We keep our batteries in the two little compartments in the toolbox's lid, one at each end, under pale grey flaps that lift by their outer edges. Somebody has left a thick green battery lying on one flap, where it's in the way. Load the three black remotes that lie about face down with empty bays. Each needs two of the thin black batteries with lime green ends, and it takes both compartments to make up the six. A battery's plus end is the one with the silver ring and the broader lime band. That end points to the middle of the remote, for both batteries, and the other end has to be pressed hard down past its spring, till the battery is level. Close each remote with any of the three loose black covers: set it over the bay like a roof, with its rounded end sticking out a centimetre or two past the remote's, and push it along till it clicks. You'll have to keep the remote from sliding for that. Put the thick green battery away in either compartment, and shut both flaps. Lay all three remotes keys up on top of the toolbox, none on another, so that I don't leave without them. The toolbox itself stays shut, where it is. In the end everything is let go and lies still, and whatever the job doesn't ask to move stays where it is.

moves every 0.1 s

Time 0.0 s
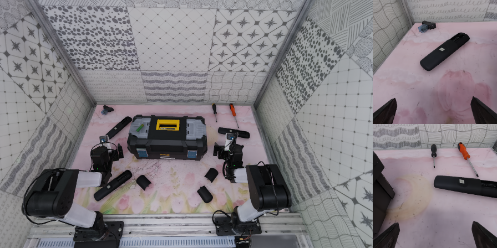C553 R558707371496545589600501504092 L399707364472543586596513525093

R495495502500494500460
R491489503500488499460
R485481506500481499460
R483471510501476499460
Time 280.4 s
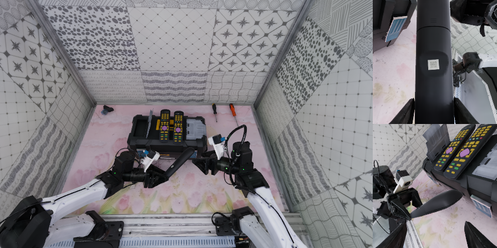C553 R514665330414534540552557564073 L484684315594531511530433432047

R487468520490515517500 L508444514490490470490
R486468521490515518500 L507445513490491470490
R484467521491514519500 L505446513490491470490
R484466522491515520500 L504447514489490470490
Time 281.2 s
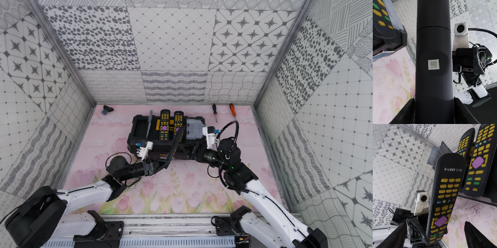C553 R500654336415521548540585534073 L487666324596495527505407463047

R488466518497513518500 L498448511490491472490
R492469516499511515500 L497453510492492475490
R496472514501509513500 L495458510495493479490
R497474511502508510500 L495461508497494481490
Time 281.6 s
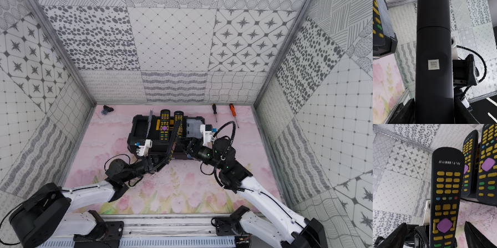C553 R496651339417515554532592524073 L487659327592484536492403476047

R499477509504506508500 L496464506500495484490
R498478507504505507500 L497465504501496485490
R498480507504505507500 L497465504502497486490
R496480507504505507500 L497464505502496485490
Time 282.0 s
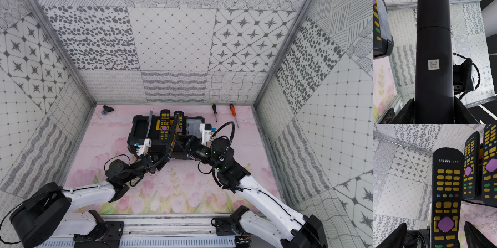C553 R495649340418513556529593521073 L487657328590480540487403481047

R496479507504505507500 L498463505502496485490
R499479507505504506500 L498466503503497487490
R501480506505504505500 L497469501505498489490
R502482505506503505500 L496472500506498490490
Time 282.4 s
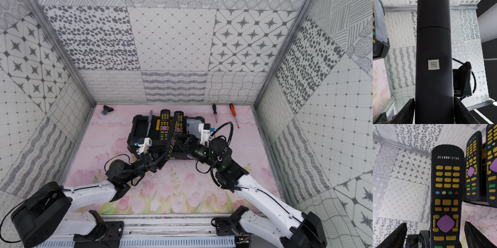C553 R494648341419512557527594519073 L487655329588478542483403485047

R502483504506503504500 L496473499506499491490
R502484504506502503500 L496473499507499491490
R502486503505502503500 L497474499507499491490
R502488503505502502500 L497475499507499492490
